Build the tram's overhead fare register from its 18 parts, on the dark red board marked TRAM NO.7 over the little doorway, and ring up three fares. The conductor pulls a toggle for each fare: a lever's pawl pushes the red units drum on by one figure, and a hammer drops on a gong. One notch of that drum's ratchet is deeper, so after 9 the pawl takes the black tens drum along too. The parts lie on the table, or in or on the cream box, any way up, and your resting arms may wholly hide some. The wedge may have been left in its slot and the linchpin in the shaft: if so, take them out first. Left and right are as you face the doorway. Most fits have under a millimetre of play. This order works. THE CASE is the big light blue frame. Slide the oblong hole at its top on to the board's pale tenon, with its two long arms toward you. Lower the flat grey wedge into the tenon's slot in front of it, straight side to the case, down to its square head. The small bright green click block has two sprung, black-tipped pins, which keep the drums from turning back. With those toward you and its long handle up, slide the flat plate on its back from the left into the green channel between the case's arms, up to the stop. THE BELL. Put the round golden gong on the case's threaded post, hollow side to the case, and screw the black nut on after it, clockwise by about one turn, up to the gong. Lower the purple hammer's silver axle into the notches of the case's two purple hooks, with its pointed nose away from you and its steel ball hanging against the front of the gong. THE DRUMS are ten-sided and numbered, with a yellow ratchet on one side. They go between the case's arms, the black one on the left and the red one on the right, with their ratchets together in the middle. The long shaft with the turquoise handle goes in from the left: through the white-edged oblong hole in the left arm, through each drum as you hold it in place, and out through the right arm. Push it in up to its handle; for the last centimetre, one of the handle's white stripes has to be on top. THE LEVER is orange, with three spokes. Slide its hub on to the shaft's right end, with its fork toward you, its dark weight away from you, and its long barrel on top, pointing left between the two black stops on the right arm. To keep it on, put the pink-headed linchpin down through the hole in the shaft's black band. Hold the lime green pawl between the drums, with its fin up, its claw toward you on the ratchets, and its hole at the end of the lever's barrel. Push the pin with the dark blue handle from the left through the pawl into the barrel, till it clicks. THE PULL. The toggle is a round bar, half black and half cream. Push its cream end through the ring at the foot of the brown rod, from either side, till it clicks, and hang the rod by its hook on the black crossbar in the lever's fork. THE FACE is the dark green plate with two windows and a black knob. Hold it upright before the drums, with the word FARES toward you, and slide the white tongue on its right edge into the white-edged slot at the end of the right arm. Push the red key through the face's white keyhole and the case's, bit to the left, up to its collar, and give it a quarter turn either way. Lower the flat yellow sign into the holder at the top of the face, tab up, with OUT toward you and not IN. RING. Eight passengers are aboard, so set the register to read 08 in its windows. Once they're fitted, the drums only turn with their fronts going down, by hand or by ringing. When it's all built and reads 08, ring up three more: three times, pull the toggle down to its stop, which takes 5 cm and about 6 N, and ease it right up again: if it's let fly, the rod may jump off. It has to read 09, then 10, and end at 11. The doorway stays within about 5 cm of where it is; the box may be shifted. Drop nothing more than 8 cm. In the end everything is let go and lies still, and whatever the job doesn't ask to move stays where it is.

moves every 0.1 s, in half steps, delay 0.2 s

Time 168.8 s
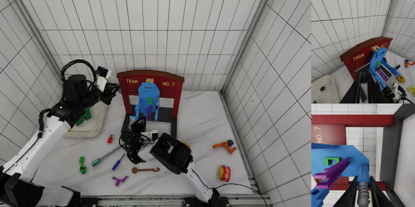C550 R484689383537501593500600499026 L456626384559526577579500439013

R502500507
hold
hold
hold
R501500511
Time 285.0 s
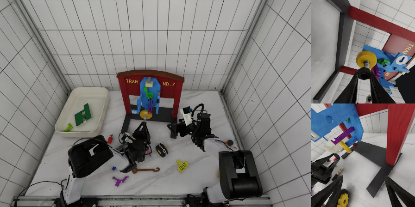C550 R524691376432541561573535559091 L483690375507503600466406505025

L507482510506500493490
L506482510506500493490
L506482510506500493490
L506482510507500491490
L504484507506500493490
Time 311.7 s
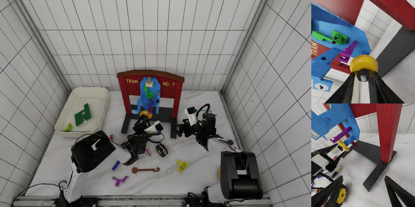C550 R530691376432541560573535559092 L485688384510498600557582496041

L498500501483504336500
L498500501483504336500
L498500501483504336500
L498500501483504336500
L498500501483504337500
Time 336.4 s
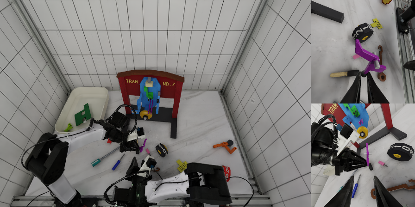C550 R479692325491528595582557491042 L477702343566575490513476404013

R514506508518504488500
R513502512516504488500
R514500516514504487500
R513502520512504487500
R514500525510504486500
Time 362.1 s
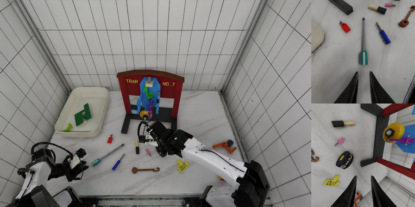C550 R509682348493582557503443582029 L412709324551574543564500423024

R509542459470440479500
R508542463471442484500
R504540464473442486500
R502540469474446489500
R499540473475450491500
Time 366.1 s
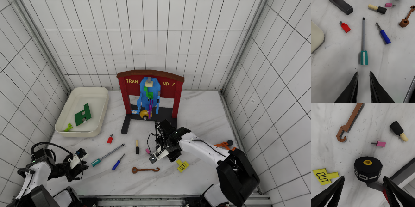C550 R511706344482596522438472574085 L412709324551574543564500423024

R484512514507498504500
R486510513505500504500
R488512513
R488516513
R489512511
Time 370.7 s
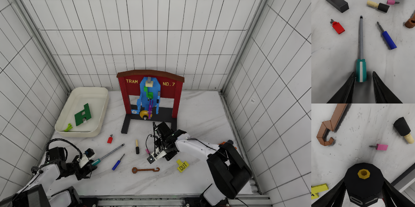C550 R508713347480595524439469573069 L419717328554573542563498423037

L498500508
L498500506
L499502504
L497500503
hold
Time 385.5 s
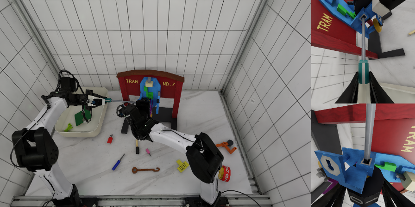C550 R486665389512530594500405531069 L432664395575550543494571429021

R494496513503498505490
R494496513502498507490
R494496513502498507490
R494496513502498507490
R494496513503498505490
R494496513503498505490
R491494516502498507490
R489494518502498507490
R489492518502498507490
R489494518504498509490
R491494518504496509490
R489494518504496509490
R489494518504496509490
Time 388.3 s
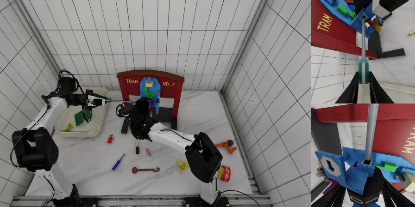C550 R486665389514531594498405531069 L432664395575550543494571430021

R483492516503494511490
R483492516503494511490
R483492516503494511490
R483492516503494511490
R483492516503494511490
R483492516503494511490
R483492516503494511490
R483492516503494511490
R485492510503494511490
R486492506503494511490
R487494501503494511490
R488494497503494511490
R490496491503494511490
R491496487503494511490
R490494483503494511490
R492490477502498509490
R496490478502498507490
R500490479502498507490
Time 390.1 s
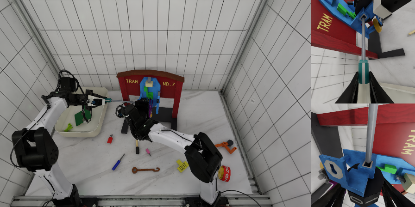C550 R485665389511531595500405531069 L432664395575550543494571429021

R499490481
R499488481
R499486481
R499486481
R499486483
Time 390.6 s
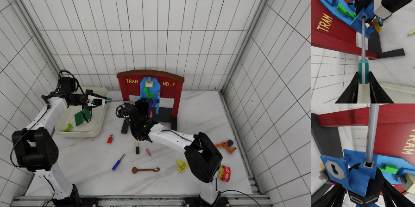C550 R485666389511531595501405531069 L432664395575550543494571429021

R499486489
R502492494
hold
hold
R502504501
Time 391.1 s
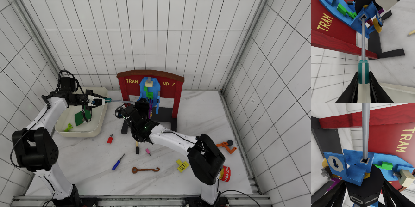C550 R484664387509530595503405530069 L432664395575550543494570429021

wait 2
R503502503
R505504505
R504504507
R504504507
R500502506
R500502508
R500502508
R499502510
R500502515
R501502519
R500502521
R501502525
R499504525
R497504526
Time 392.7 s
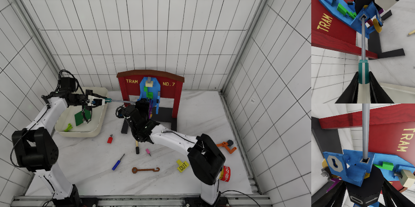C550 R485664387509530595504405530070 L432664395575550543494570429021

R495504524
R494504521
R495508519
R495508519
R495510517
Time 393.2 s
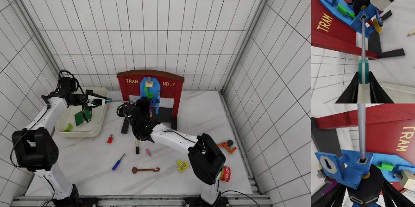C550 R485663389508530595505405530070 L432664395575550543494570429021

R495510517
R496510513
R495506509
R497502503
hold
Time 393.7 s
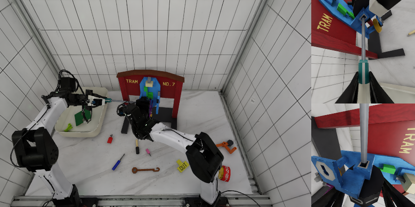C550 R485665391509530595503405530069 L432664395575550543494570429021

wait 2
L509500498
L518498497499502498490
L522498496
L524498494
L521498493
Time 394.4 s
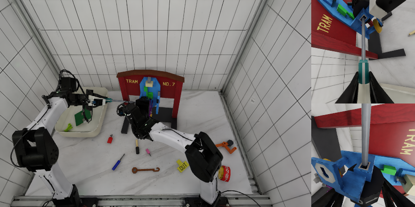C550 R485665391509530595503405530070 L433664395576549543494571430021

L519498491
L521498491
L517496490
L512496493
L502498494
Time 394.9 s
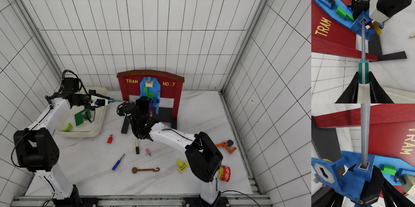C550 R485665391509530595503405530069 L436664395576549543494571430021

L495500496498496501490
L495500496
L497500497
L497500497
L497500497
L497500497
L497500497
L496500499
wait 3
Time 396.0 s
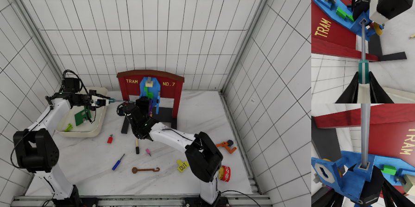C550 R485665391509530595503405530070 L437664395575549543494571430021

L509500496498500499490
L522498494499502498490
L533496493499504498490
L538496492501506496490
L533496493501508496490
L529496492501506496490
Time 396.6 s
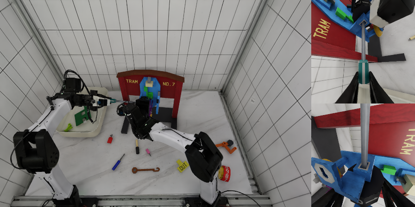C550 R485665391509530595503405530070 L439664394575550543494570429021

L529496492501506496490
L527496491501506496490
L523496492501506496490
L517496492501506496490
L509498496501504498490
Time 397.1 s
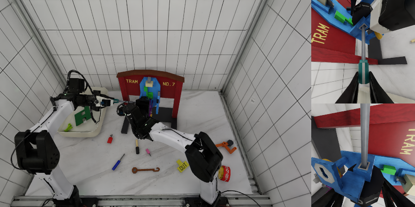C550 R485665391509530595503405530070 L442664394575550543494570429021

L502498499
L498500501502500501490
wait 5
R500500500501502498523
R500500500501502498523
R502500501501502498521
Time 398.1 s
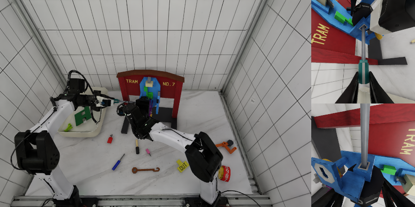C550 R485665391509530595503405530070 L443664394575550543494570429021

hold
hold
hold
hold
hold
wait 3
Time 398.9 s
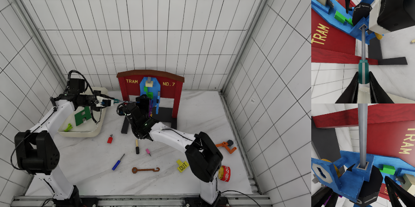C550 R485664391510530595503404529091 L443664394575550543494570429021

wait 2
R496498484
R495490472500498500500
R495486459
R496482449
R503478443
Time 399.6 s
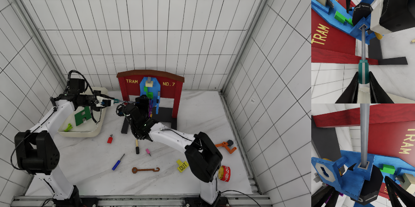C550 R484664390510529595502404529091 L443664394575550544494570429021

R510472441
R508468434496498507500
R502466426493496510500
R503462416485492517500
R506456410479488523500
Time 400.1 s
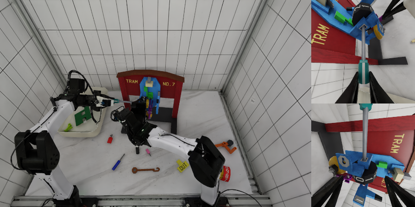C550 R481662382508530595502404529091 L443664394575550544494570429021

R511460430480492521500
R537458442476494520500
R559466446470498519500
R564476449469498514500
R576478457470500510500
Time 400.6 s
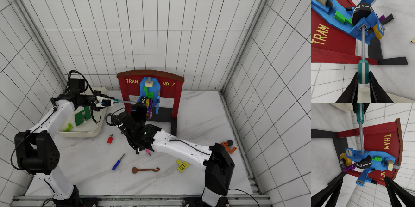C550 R480655369500538593511408537091 L443664394575550544494570429021

R590486469469504506500
R601494472468506502500
R575496475475504501500
R576496473477502500500
R582498475478504498500
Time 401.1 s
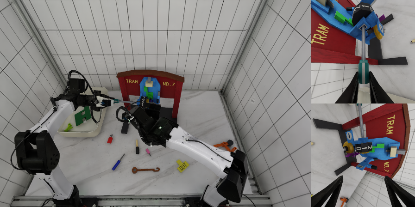C550 R494650364500552586516415551091 L443664394575550544494570429021

R598500477476506497500
R577498478480504498500
R573500475480502498500
R578504474478502496500
R594504474477504494500
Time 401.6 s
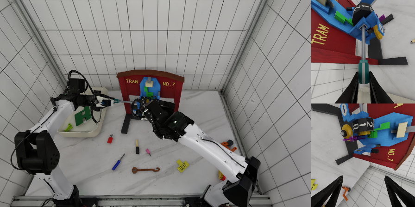C550 R510650363507561579519422559091 L443664394575550544494570429021

R573500475483502495500
R571504470481500495500
R574508467479500494500
R591510465477502492500
R571508468481500495500
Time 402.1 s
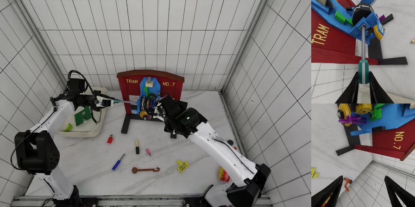C550 R522650363513567573521426564091 L443664394575550544494570429021

R567512461479498494500
R570520457477498494500
R587524456473502492500
R566520458477500494500
R561526453475498493500
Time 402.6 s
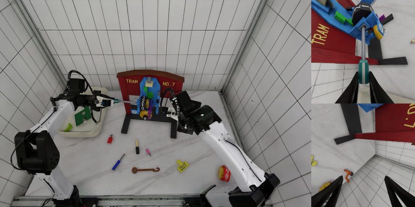C550 R539650361520573565524432569091 L443664394575550544494570429021

R564532449472498494500
R580534443471502494500
R562526449476500495500
R553528444474496497500
R556534439471496498500
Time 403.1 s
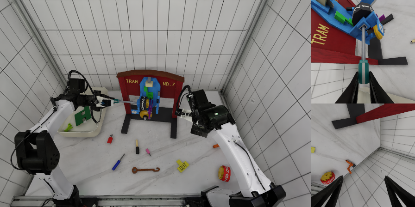C550 R555652356528578555527438574091 L443664394575550544494570429021

R571540431467500499500
R550534439473496501500
R541534437472494503500
R542540433470494504500
R556546424465498505500
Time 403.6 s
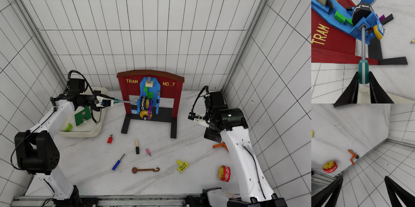C550 R568655350533583545530446579091 L443664394575550544494570429021

R539538436469496506500
R529542433468492510500
R528548429468492512500
R538556417463494515500
R521544431472492513500
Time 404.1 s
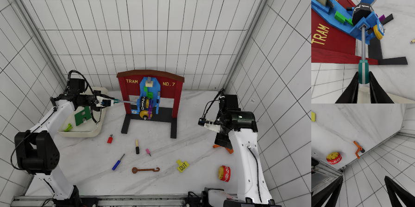C550 R578659343534588533533455583091 L443664394575550544494570429021

R511548432470490519500
R509556430469488522500
R515564423464490525500
R508576425462488533500
R498584433460484539500
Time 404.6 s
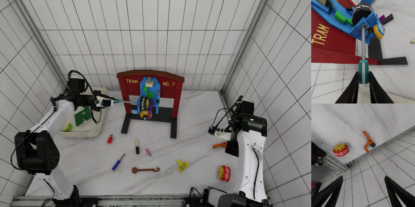C550 R590667332531594516540472587091 L443664394575550544494570429021

R486572446465484536500
R474574458466482538500
R467574464468480541500
R466564466473484538500
R461560470473486536500
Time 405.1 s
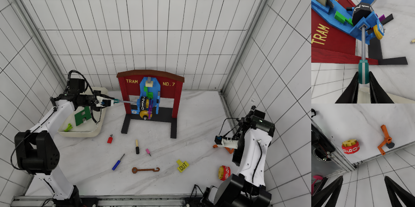C550 R595680325517599498540495592091 L443664394575550544494570429021

R458550478479486531500
R456546477479486531500
R456542479477488529500
R455534481480488526500
R453528481481490524500
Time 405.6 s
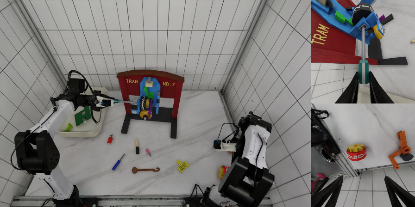C550 R593690323504599484534513593091 L443664394575550544494570429021

R455524477483492522500
R457522476484494520500
R458522474482494520500
R457522476482494520500
R459518474482494520500
